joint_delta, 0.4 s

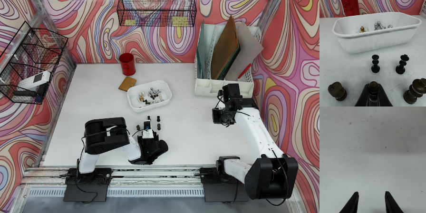R joints 1 61 49 -58 0 1, 228 -299 136, 33 0 -94, 0 -100 0, 37. L joints -75 116 35 34 -70 -46, 237 39 33, 96 5 -27, 5 -100 -1, 13. Camera -196 -28 879, 56 1 -83, 0 -100 -1

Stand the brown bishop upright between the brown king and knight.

R500500500500500500501 L500501498513494502487
